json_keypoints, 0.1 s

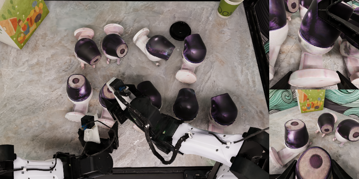R 262 28 126, 67 64 -38, 70 -72 2, 63. L 184 56 45, 87 -29 -39, -18 -94 28, 78. Camera -1 -21 828, 37 -3 -93, -1 -100 2
{"right": {"points": [182.2, -48.9, 171.1, 233.4, 57.7, 124.8, 291.2, -1.7, 126.3]}, "left": {"points": [79.5, 90.1, 91.9, 175.4, 9.7, 58.4, 193.2, 101.6, 30.8]}}

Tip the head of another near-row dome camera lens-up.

{"right": {"points": [182.8, -49.1, 170.1, 239.3, 51.6, 122.8, 286.8, 2.5, 124.6]}, "left": {"points": [78.3, 89.1, 91.7, 174.9, 16.2, 54.9, 190.0, 91.4, 32.5]}}
